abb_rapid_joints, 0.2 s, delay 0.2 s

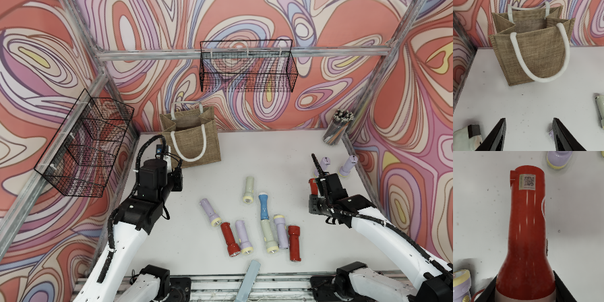R joints 16 65 41 -40 12 21, 262 -265 107, 47 -7 -88, -13 -99 1, 49. L joints -14 55 55 -31 -12 -6, 317 262 275, 85 0 -52, -1 -100 -2, 52. Camera -94 65 882, 63 1 -78, -1 -100 -2
T_ROB_R: MoveAbsJ [16.2,65.0,41.1,-39.9,11.7,20.6], vmax, fine, tool0;
T_ROB_R: g_MoveTo 48.5;
T_ROB_L: MoveAbsJ [-13.9,54.8,54.6,-31.4,-12.1,-6.0], vmax, fine, tool0;
T_ROB_L: g_MoveTo 51.8;

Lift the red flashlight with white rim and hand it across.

T_ROB_R: MoveAbsJ [15.9,63.8,42.3,-40.5,11.3,19.8], vmax, fine, tool0;
T_ROB_R: g_MoveTo 5.7;
T_ROB_L: MoveAbsJ [-13.4,54.6,54.1,-31.4,-11.1,-5.5], vmax, fine, tool0;
T_ROB_L: g_MoveTo 52.2;
